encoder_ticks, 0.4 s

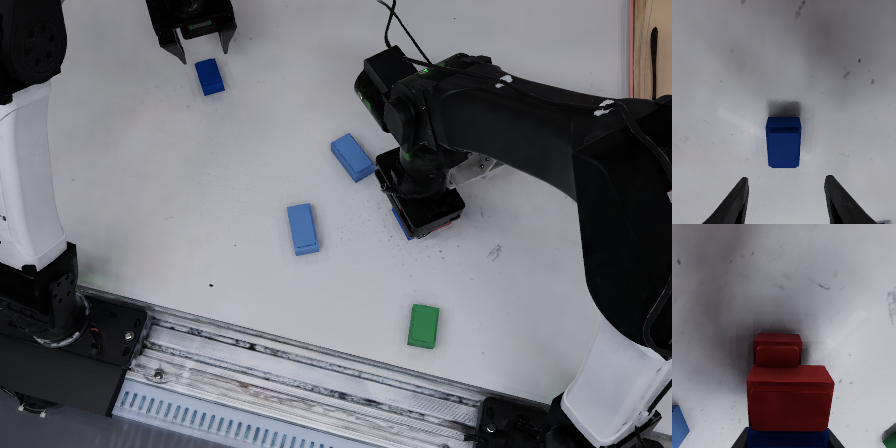R joints 45 107 69 -53 2 95, 232 -79 44, 0 -1 -100, -78 -62 1, 47. L joints -6 122 98 -66 0 -40, 403 257 69, -1 0 -100, 55 -84 -1, 52. Camera -97 -71 720, 40 11 -91, 25 -97 -1
2557,3263,2837,1440,2072,3131,47,1982,3439,3166,1294,2050,1598,52

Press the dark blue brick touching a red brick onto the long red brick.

2556,3285,2835,1442,2069,3130,33,1982,3439,3166,1294,2050,1598,52
